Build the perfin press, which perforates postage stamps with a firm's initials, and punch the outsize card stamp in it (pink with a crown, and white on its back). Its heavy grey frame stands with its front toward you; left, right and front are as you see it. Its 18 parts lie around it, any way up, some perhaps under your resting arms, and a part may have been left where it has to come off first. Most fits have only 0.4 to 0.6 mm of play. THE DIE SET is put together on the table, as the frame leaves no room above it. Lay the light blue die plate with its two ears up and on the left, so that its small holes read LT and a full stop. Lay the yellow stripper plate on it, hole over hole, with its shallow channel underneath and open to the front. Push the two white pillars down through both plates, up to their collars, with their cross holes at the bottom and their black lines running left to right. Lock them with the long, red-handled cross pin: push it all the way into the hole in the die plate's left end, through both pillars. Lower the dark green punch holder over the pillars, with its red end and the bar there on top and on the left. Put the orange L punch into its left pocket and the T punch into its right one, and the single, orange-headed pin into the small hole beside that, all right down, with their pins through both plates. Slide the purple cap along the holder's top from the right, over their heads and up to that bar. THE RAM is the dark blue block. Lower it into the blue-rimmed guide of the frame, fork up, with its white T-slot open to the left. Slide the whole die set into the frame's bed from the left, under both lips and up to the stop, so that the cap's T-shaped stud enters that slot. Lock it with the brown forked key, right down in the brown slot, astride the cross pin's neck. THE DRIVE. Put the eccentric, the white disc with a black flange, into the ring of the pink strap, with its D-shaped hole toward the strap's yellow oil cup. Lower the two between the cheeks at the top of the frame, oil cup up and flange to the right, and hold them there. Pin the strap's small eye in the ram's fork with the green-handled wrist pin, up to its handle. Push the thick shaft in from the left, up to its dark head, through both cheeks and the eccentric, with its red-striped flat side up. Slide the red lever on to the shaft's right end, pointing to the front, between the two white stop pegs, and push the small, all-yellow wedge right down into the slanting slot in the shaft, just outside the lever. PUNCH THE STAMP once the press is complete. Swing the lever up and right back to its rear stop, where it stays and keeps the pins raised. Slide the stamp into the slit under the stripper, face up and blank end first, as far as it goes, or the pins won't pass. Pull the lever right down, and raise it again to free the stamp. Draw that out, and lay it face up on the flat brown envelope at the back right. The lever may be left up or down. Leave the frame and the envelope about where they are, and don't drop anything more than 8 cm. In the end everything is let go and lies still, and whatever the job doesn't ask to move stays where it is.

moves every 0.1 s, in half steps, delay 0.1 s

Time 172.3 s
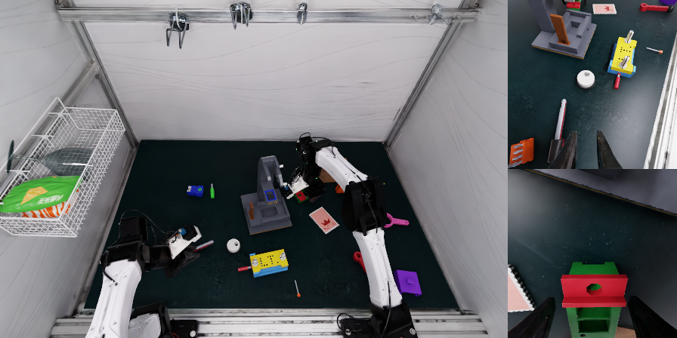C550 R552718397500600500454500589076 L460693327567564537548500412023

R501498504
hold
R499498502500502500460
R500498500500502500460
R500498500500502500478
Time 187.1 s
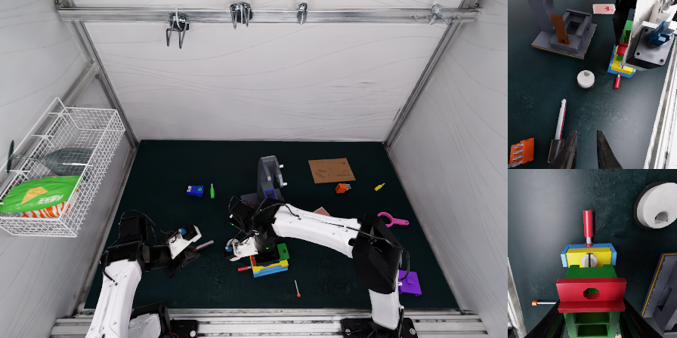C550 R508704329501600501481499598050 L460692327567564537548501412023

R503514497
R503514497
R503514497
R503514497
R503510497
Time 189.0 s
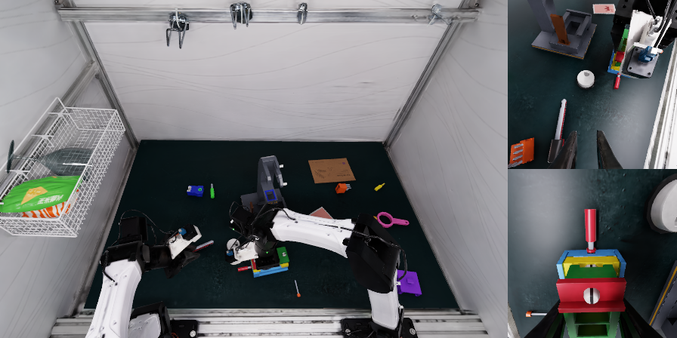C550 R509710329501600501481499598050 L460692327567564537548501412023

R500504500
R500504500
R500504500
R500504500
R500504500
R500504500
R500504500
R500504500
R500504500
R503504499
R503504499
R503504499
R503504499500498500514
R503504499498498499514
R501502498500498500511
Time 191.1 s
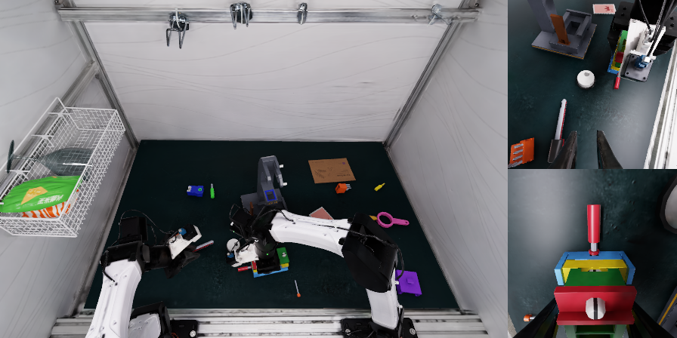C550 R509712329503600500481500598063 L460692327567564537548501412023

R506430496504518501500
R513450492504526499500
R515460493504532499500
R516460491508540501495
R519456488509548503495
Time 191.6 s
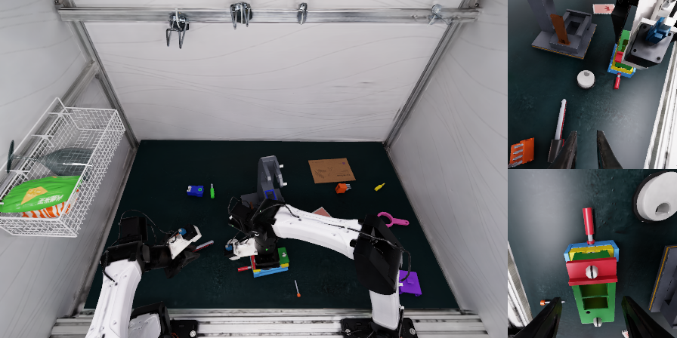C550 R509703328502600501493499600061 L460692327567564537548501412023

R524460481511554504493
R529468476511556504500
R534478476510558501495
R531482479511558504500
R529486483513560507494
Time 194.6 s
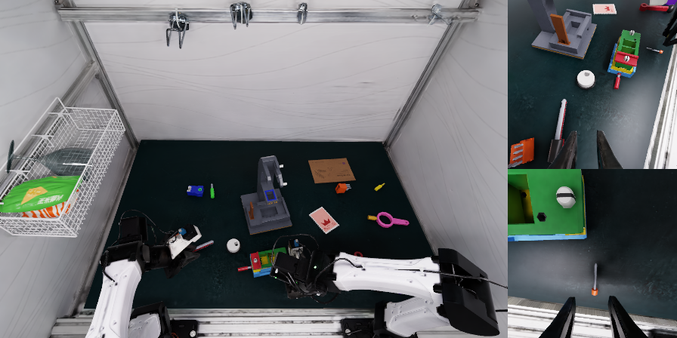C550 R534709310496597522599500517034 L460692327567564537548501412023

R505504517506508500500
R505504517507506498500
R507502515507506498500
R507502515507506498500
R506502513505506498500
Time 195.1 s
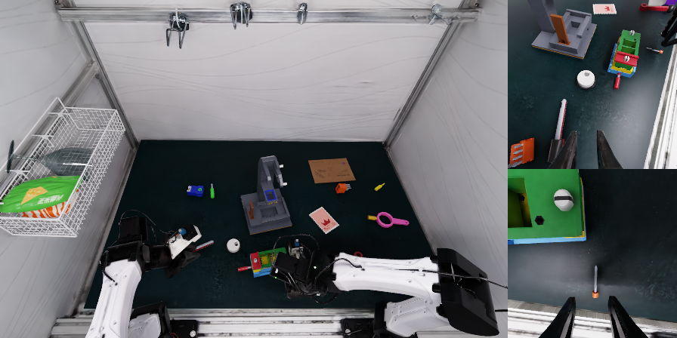C550 R534710311496597523599500516034 L460692327567564537548501412023

R506502508
R502502505
hold
hold
hold
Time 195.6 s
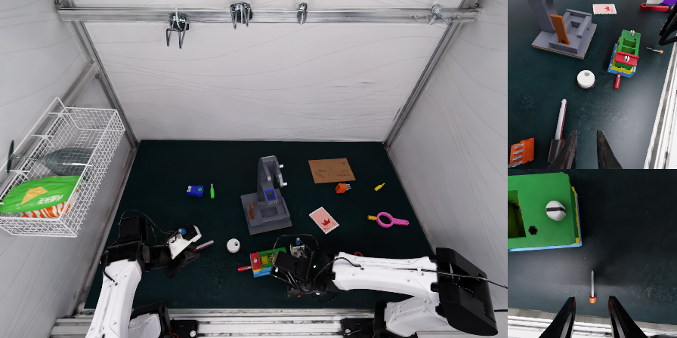C550 R534710312497597525599499514034 L460692327567564537548501412023

hold
R499516504499498502500
R497528508
R497536509
R491528507
R487522508501494504500
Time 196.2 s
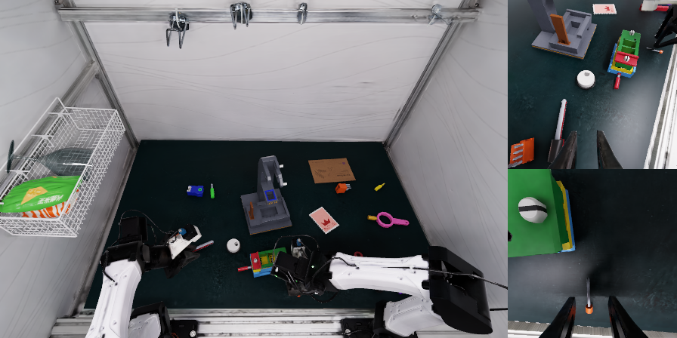C550 R535715313499597525599498512034 L460692327567564537548501412023

R487516506501494504500
R492518506501494503500
R493518502
R495518502
R494516504
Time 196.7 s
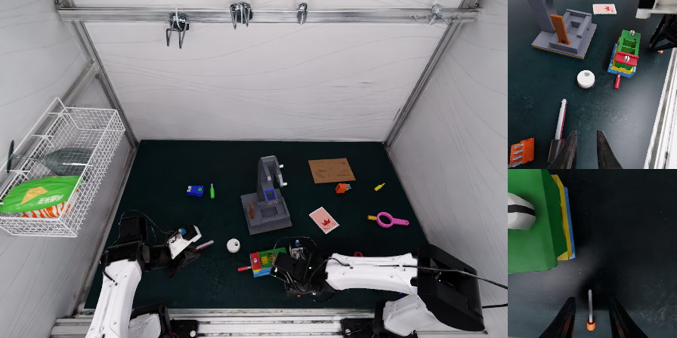C550 R535719314498597525599499513034 L460692327567564537548501412023

R494510504
R495504502
R496500501
hold
hold
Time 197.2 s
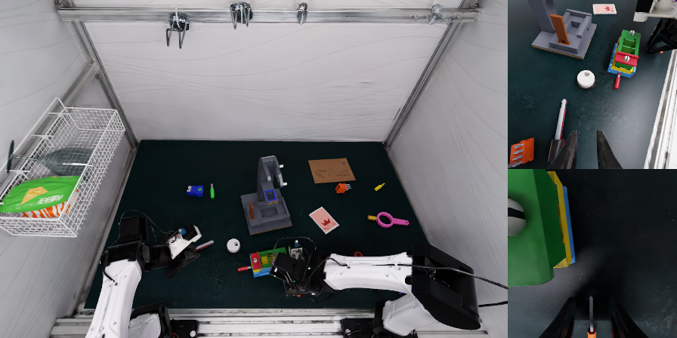C550 R534720315497597526599500513034 L460692327567564537548501412023

hold
R499500497498496499466
R499500497498498499466
R499500497498500499487
hold
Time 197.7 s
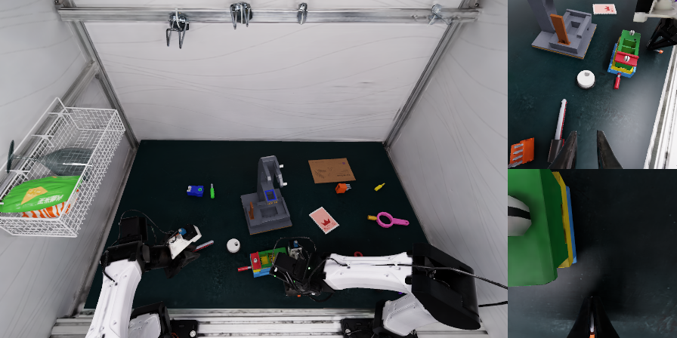C550 R534720315497597526599499514002 L460692327567564537548501412023

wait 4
R498478499
R496456499
R496456501
R497464501
R503478499
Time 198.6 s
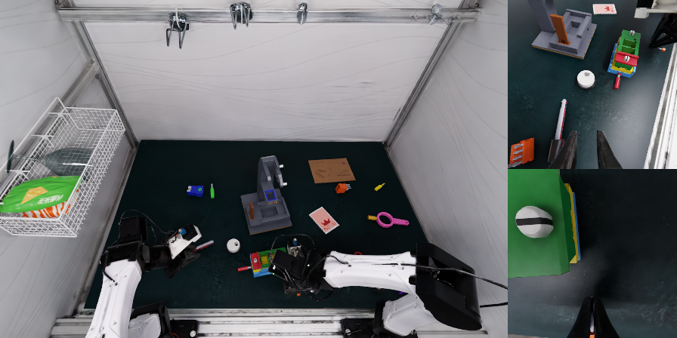C550 R534716315497597525599499514002 L460692327567564537548501412023

R503486499
R497486501
R495486502
R495486502
R495490502
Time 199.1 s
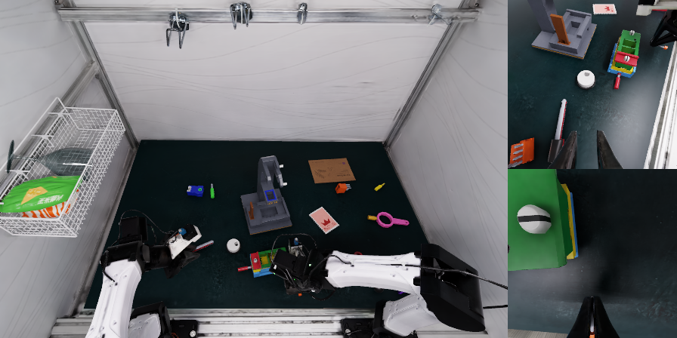C550 R534715315498597525599498514002 L460692327567564537548501412023

R495494502
hold
hold
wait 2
R520486490494504500498 L501484504492500506500
R538474482487510500498 L502468507485502512500
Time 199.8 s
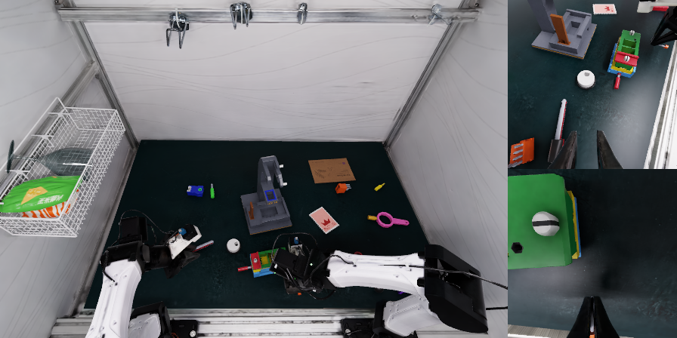C550 R534714315497597525599500514002 L460692328567565537548500412023

R556462473481514500498 L502454511480502516500
R564460467478516497498 L502458507474500519500
R564466474475518498498 L512458508474502520500
R559468483475522500498 L526454511476504521500
R556468492474526502498 L534446518480506521500
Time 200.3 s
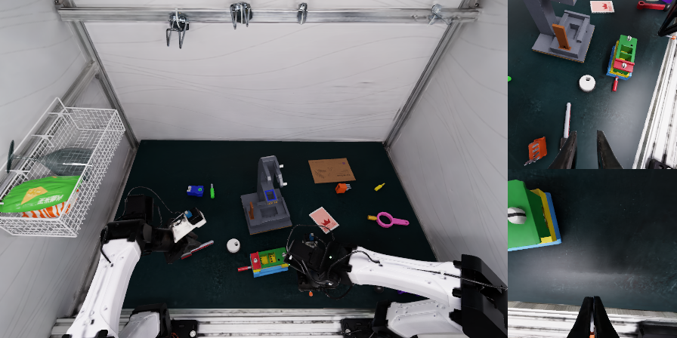C550 R544705313496599516600504502002 L463680332562574527542497410023

R546468495475526504498 L540448520484504522506
R541470497475524506498 L544454520486502521506
R537474496477524507498 L549456517490502522500
R532474499478524509498 L552460516493500521500
R529474497480522510498 L554460515495500520500
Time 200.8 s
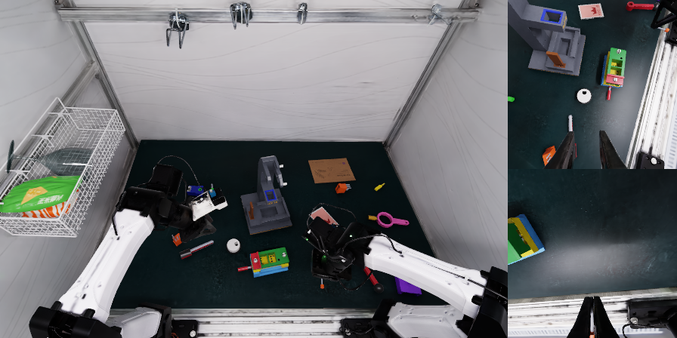C550 R552699315493600505598508479002 L476668337556581518534497406028

R523474500479522512498 L555464513496500518500
R521474501481522512498 L558466510498500516505
R516474502482522515498 L561468507501498515505
R514474503484520516498 L564468503504498514500
R511474504483520517498 L568470500504498512500
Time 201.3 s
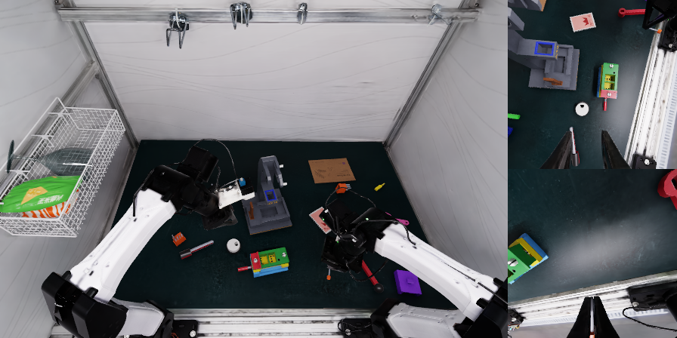C550 R556694318487599499591512461002 L489660338552584515528500404033

R508474507485522518498 L568472498505498510500
R508474507485522518498 L569474497505498510500
R502484501488512515498 L544484501506496508500
R501484503488514515498 L546486497506496506500
R498484506488516517498 L552488491506496506500
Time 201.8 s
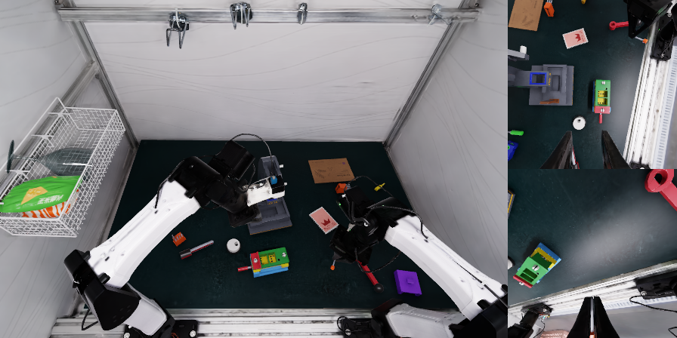C550 R559688322476597497581519445002 L504654336550586515523503403033

R501478515487524519498 L570482486509498505500
R497486509488516515498 L551488493507496505500
R495484513488520517498 L549508500507492505500
R493480519486526521498 L554524504507488505500
R495480521488526521498 L554524508508490503500
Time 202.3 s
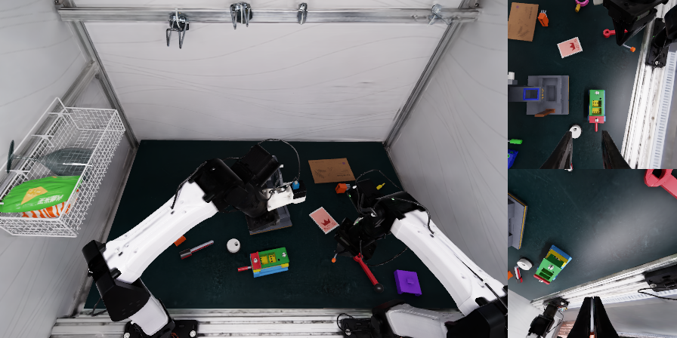C550 R560684325468595498572523434002 L515653332548586515521506402033

R489476526487530525498 L542514513508492501500
R484472528484534528498 L521502520509490499500
R481472531484532528498 L510494518510492497500
R477476530484528526498 L507494517508492496500
R475482523485524524498 L507494515508494496500
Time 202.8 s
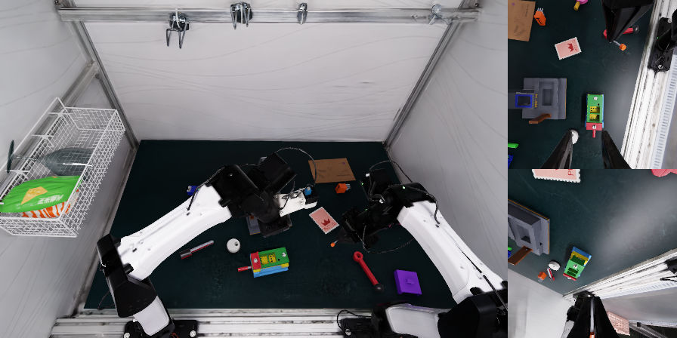C550 R560679332455589501553528420002 L521656332546587517523507403033

R474482525485522524498 L505496515507494498500
R458478534481528529498 L505496510505496498500
R440472545477532534498 L502498505
R418476539474528533498
R407480531474520531498
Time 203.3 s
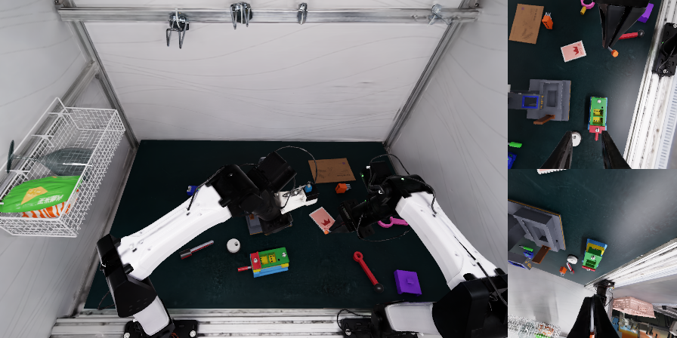C550 R555675337444583501534525409002 L521655334547586521525509404033

R409486519476514527498
R421490508478510522498 L499502497
R434492502481508517498 L499502497
R441494499485504514498 L499502497
R452496498485502512498 L499502497
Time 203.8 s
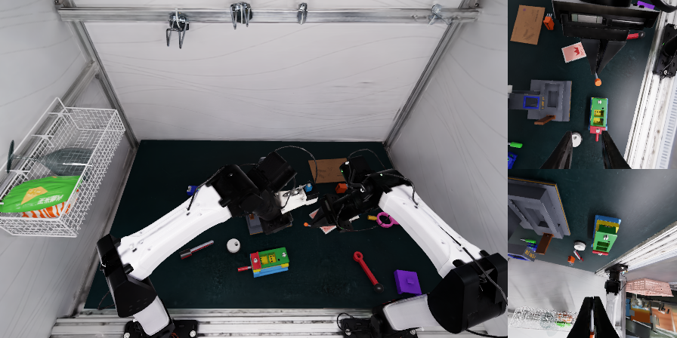C550 R540673339435576495526515405002 L521655334547585521526510404033

R458498500488500511498 L499502497
R464500500490500509498
R466500499490500509498
R469498498492498510498
R471500498491498507498
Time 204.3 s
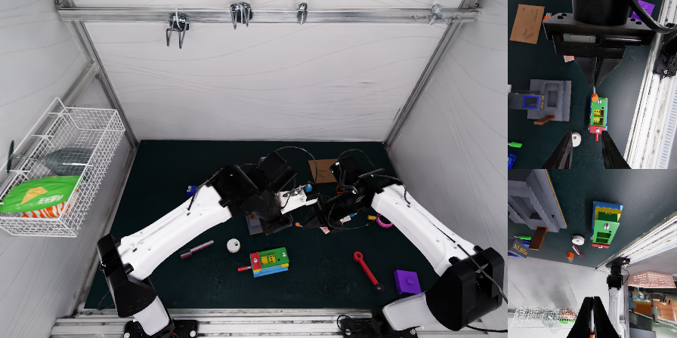C550 R535673338433574492524511404003 L521655334547586521526509404033

R469500498493498508498
R475500500493498508498
R480502502495498507498
R487502502495498507498
R487502502496498505498
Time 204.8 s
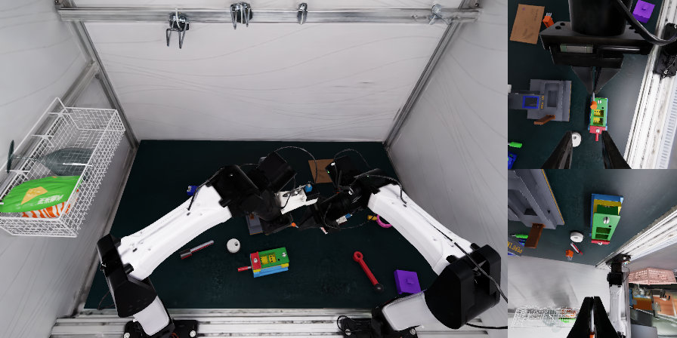C550 R532672337432573490524509403003 L521655334547586521526509404033

R487502502498498506498
R487502502498496506498
R489502500498496506498
R494502500
hold
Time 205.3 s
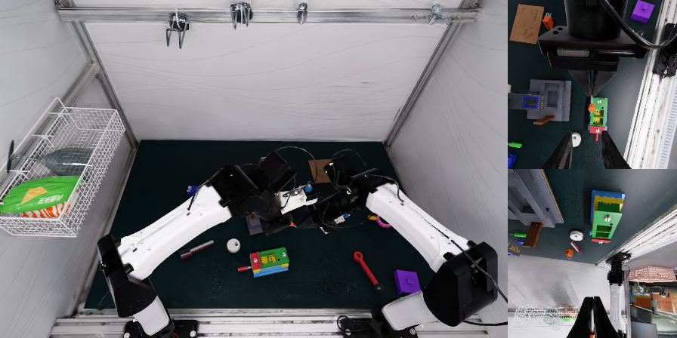C550 R531673338431572489524508403003 L521655334547586521525509404033

hold
hold
hold
hold
L510512501
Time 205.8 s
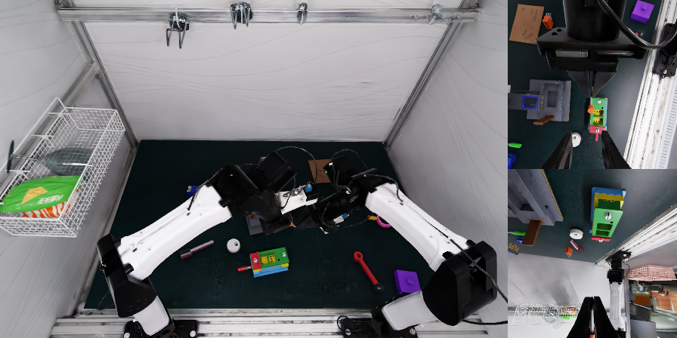C550 R531673338430571488525509403003 L521655334547586521525509404033

L518522502499500502500
L526528505
L528526512
L526528517
L521530518
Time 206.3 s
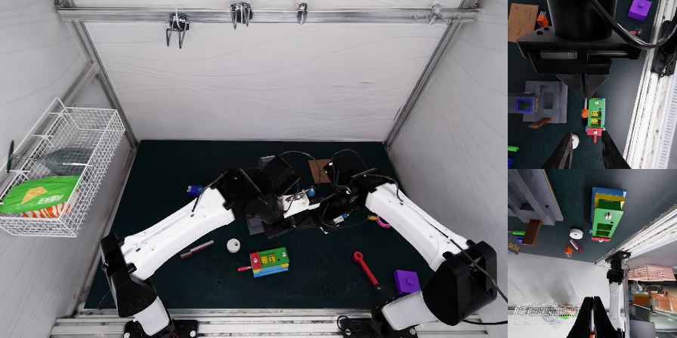C550 R531673338430571488525509404003 L523658333547586519524509403033

L521528518
L522526516
L522526516
L520526515501496503500
L516520516
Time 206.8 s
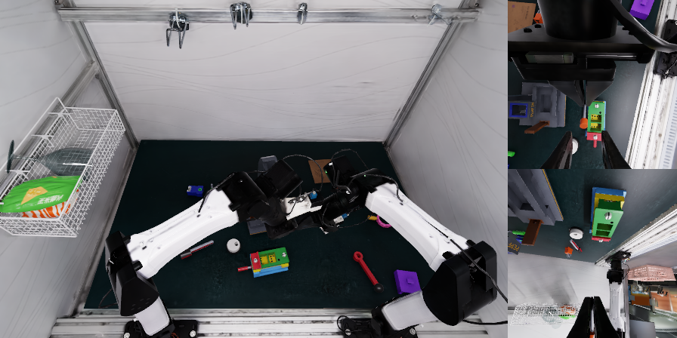C550 R531673338430571488525509404003 L525662333547586519523508403033

L514516515
L511510517
L509506516
L509506516
L509506516
L510506514
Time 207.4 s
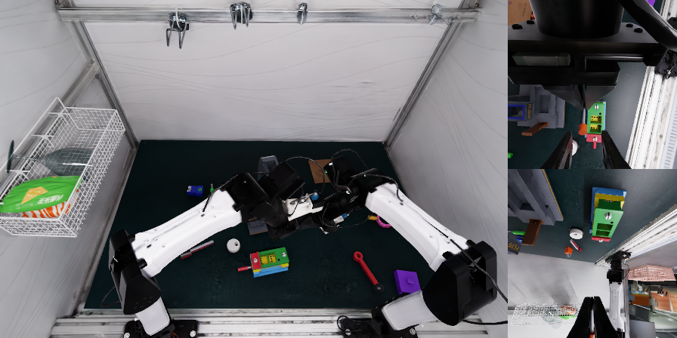C550 R531673338430571488525509404003 L526663334546587519524508403033

L507500511
L504494506
L503492503
L501492503
L502494501
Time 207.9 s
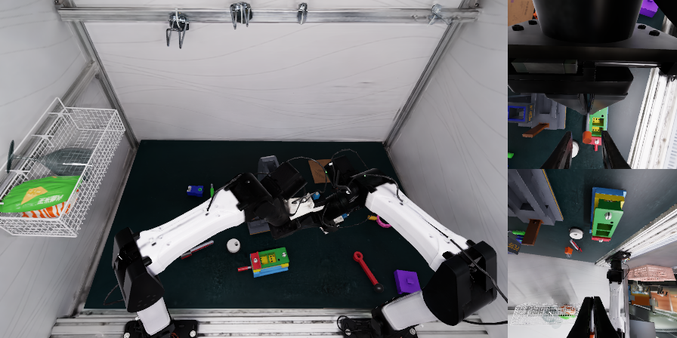C550 R531673338430571488525509404003 L527664335545587520525509404033

hold
hold
hold
hold
L499500497500500500467
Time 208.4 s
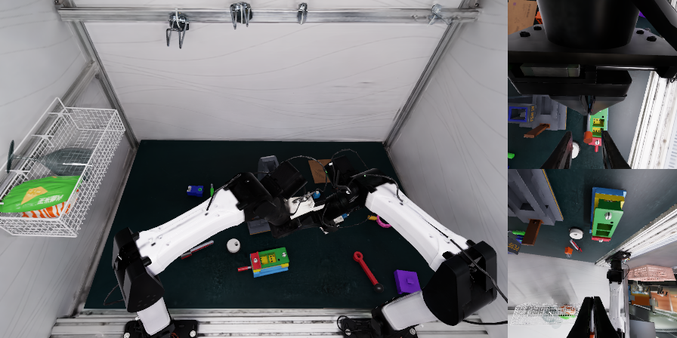C550 R531673338430571488525509404003 L527664335546587520525509404033

L498500499500500500467
L498500499500500500487
L498500499500500500494
L498500499500500500494
L498500499500500500494
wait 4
R500500500501502498516
R500500500501502498516
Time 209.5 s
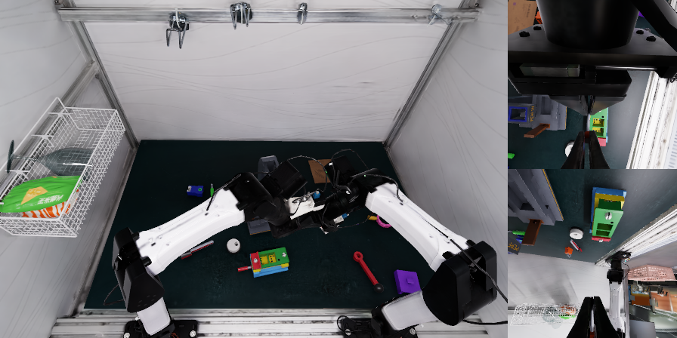C550 R531673338430571488525509404005 L527664335546587520525509404007

R500500500500500500513
hold
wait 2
R517486493496498499500
R533472490494498498500
R542458500498500499500
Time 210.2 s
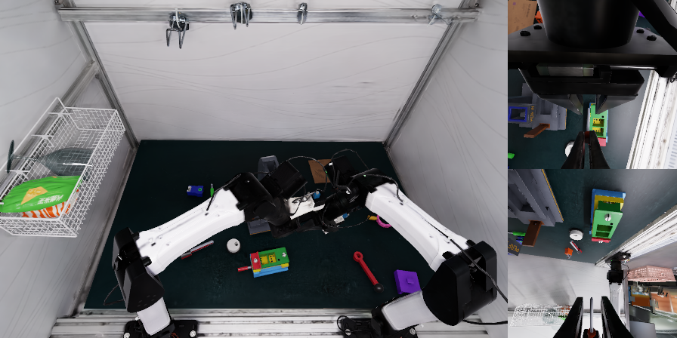C550 R532672337431572488525507404018 L527664335545587520525509404008

R544448513503502503500
R526462509
R513476500
R501490496499494504500
R499492497
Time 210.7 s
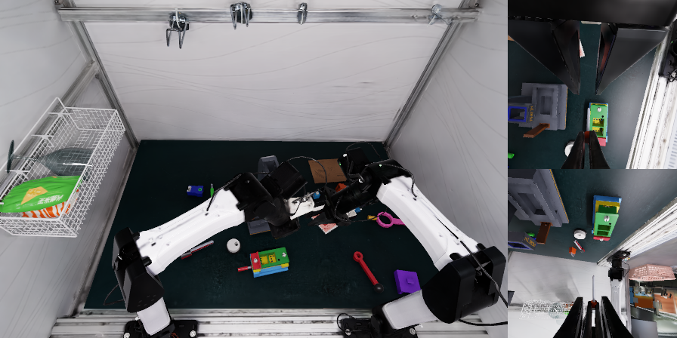C550 R538667339432572490523509403018 L527664335545587520525509404008

R497490501
R497490503
R497490503
R499494502
hold
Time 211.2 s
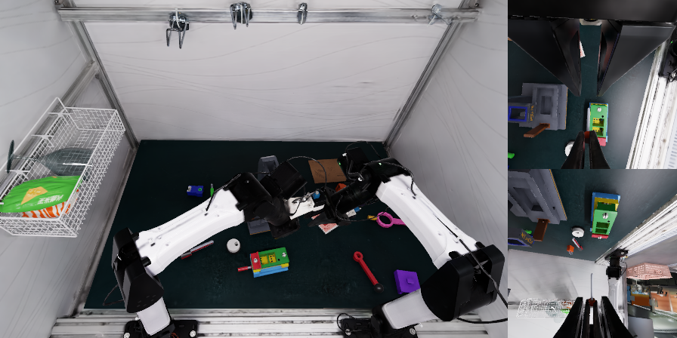C550 R537666339431571489525509404018 L527664335546587520525509404008

hold
hold
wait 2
R504508501513492500500
R508514503525482502500
R509520503532476505500
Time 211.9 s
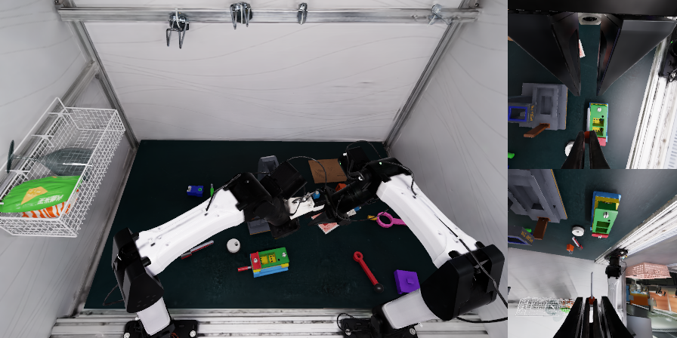C550 R538666339430571489527511404018 L527664335546587520525509404008

R511524504535474504500
R509520503539474505500
R507514505540474506500
R512520502544472507500
R516528502549470506500
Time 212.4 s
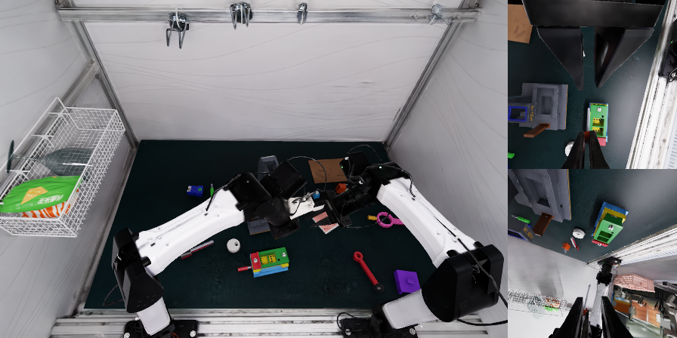C550 R540670340430571491540527412018 L527664335546587520525509404008

R520534498551468505500 L487512495499508515493
R520534498553466506500 L474524489496514530493
R519532500556466505500 L467544486492520540493
R520532498557466505500 L467564486490522545493
R520532496558466503500 L462586480487522549493
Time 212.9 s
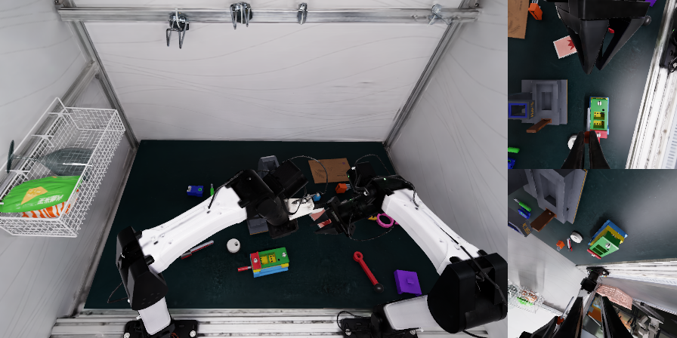C550 R544677339429571496553548430018 L525665334539591517520510402008

R520530496558466503500 L463588479487522550493
R518526498558466503500 L466586477488522547493
R518526498557466501500 L466588477486522546493
R517524495557466501500 L472594477487524544493
R517522495555466500500 L473604474484524545493
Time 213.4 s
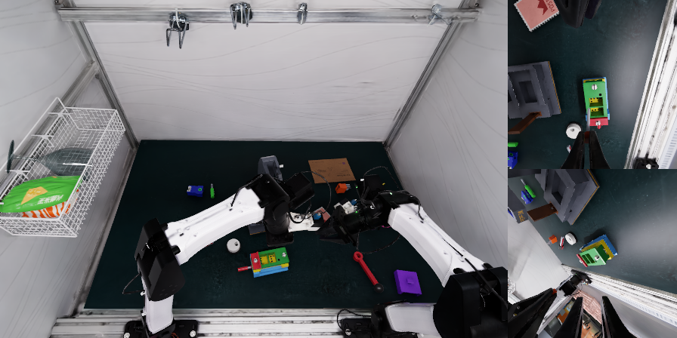C550 R549684337429570503563567460018 L520681331516598507505506400008

R511516498544474501500 L478588478487520538493
R511514498545474499500 L481558483491514526493
R513514494547472498500 L482528490494508517493
R517516489546474497500 L484516492495506513493
R517518489544476496500 L484516492495504513493
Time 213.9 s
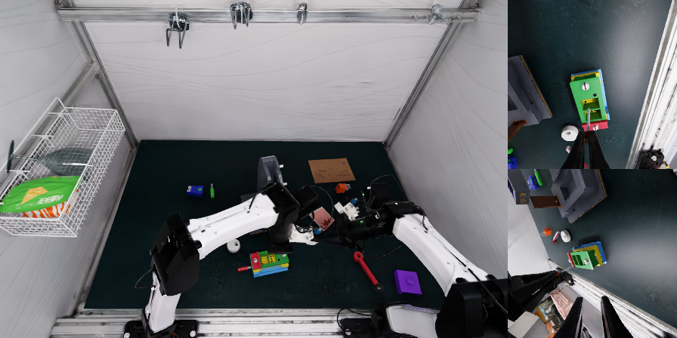C550 R553688335428569509568572487018 L519690329506600502498502400008

R517516489546474497500 L484516490495504513493
R514516490548472496500 L484516490495504513493
R513512492553468493500 L488514492496504511493
R513510492553468493500 L491512495497502509493
R513508494556466492500 L495506496
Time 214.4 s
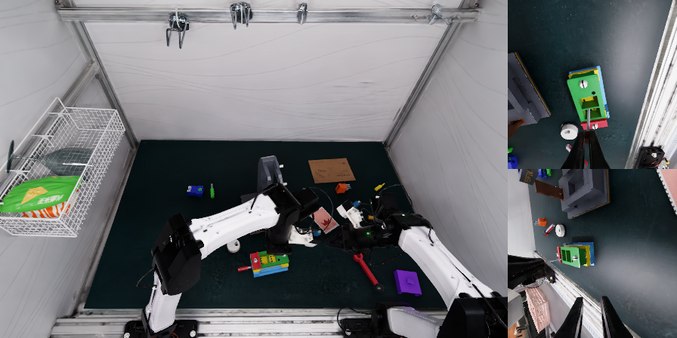C550 R556691333429569516570569515018 L517692329501600501497501400008

R513506494554466491500
R511506493555466489500
R512504491555466489500 L504496501
R512504491553468489500 L504496501
R510502491553468489500 L504496501
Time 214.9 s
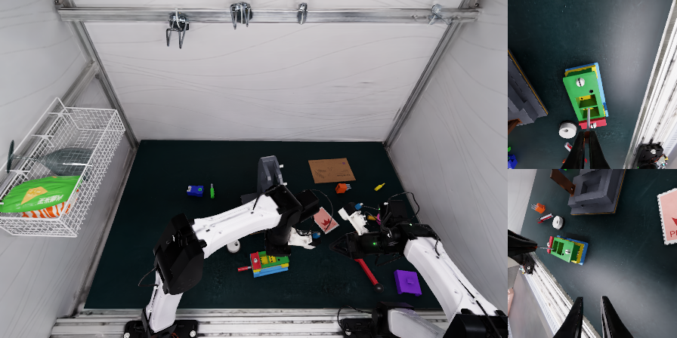C550 R560691332430568523569556546018 L517692328499600500496500400008

R510502491551466486500 L504496501
R508502490550466486500 L504496501
R508502490550466486500 L503498503
R507504487548466485500
R507506486546468484500
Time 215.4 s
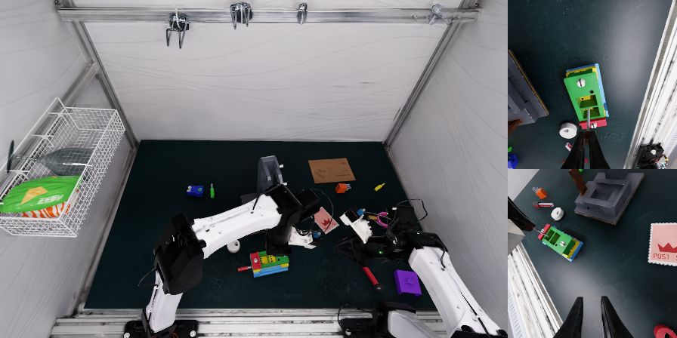C550 R563690331432566531562531572018 L517692328500600501496501400008

R505506487544466484500
R503512486542466483500
R501518485542466483500
R498518487531474490500
R496512492521482495500
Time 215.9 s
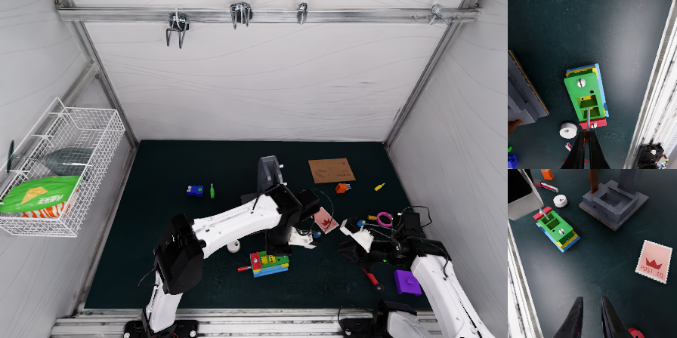C550 R564692329433566534550506587018 L517692328500600501496501400008

R494506498513490498500
R494506498508494501500
R494506498
R495506496
R495504496
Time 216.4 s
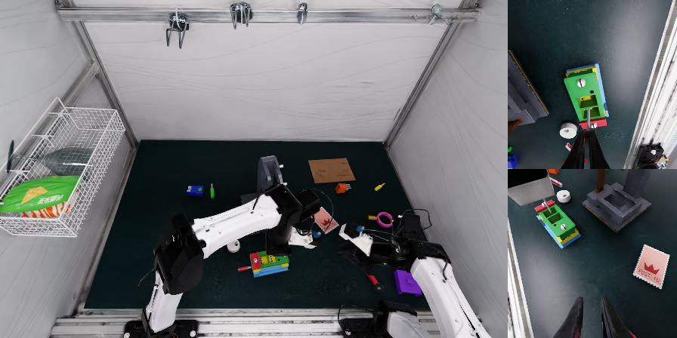C550 R564692329432565534546501589018 L517692328500600501496501400008

R496500499
hold
hold
hold
hold
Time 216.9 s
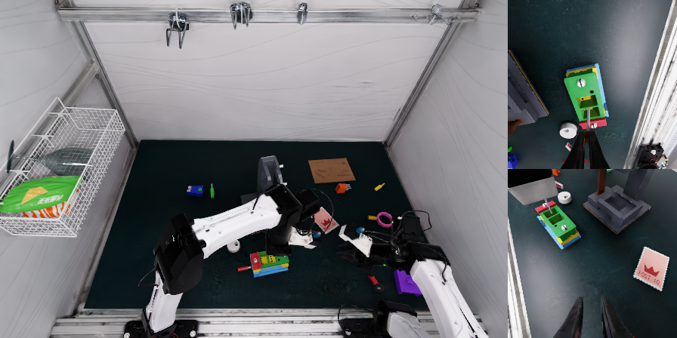C550 R564692329432564535546500589018 L517692328500600501496501400008

hold
L510502495
L519504494501502503493
L520506492
L516510491
L508512490
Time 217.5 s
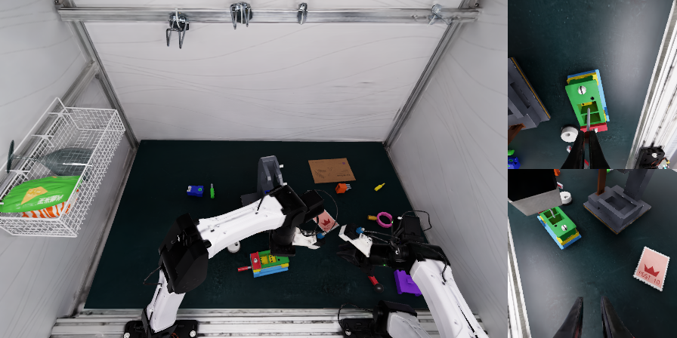C550 R564692329432564535546500589018 L520692328500600501495501400008

L508512494
L510512495
L506514496501498503493
L503516497
L501512498
